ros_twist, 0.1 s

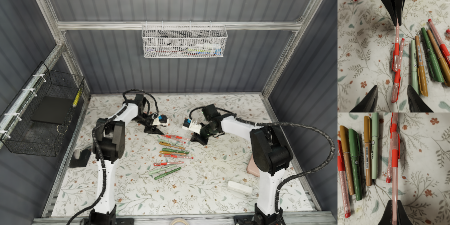R 386 -70 37, 13 54 -83, 94 -34 -7, 8. L 434 86 64, -7 -75 -66, -95 25 -19, 46. Camera -134 61 877, 64 -1 -77, -2 -100 -1

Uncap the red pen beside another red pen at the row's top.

right_twist: {linear: {x: -0.007, y: -0.003, z: -0.041}, angular: {x: -0.09, y: 0.11, z: -0.03}}
right_gripper: {position: 0.004}
left_twist: {linear: {x: -0.011, y: -0.056, z: -0.004}, angular: {x: -0.02, y: -0.02, z: 0.02}}
left_gripper: {position: 0.046}
